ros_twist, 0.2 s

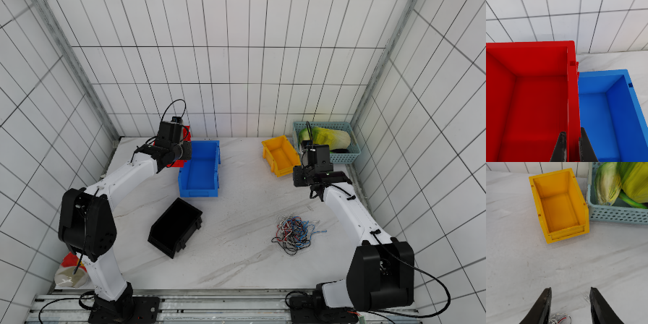R 396 -269 184, 67 4 -74, 7 -100 1, 40. L 509 169 196, 75 -3 -66, -5 -100 -1, 10. Camera -112 -56 878, 63 0 -78, 0 -100 0

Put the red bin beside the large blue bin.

right_twist: {linear: {x: 0.033, y: 0.019, z: -0.006}, angular: {x: 0.02, y: 0.04, z: 0.08}}
right_gripper: {position: 0.040}
left_twist: {linear: {x: -0.017, y: -0.099, z: 0.003}, angular: {x: 0.00, y: -0.01, z: -0.04}}
left_gripper: {position: 0.000}
